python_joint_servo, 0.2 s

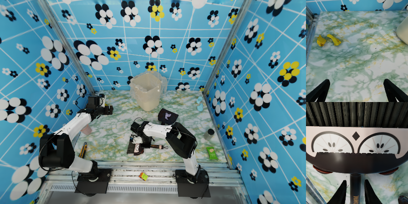R joints 57 112 75 -55 0 -29, 190 -18 28, -2 -3 -100, 100 -9 -2, 31. L joints 0 86 60 -20 0 0, 415 301 161, 69 0 -73, 0 -100 0, 93. Camera -116 -71 874, 65 2 -76, 2 -100 -1
right.servo_j([0.994, 1.963, 1.315, -0.962, 0.001, -0.500])
right.gripper.move(0.031)
left.servo_j([-0.003, 1.506, 1.045, -0.348, -0.001, -0.006])
left.gripper.move(0.093)

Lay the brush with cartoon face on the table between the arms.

right.servo_j([0.993, 1.965, 1.324, -0.950, -0.002, -0.484])
right.gripper.move(0.047)
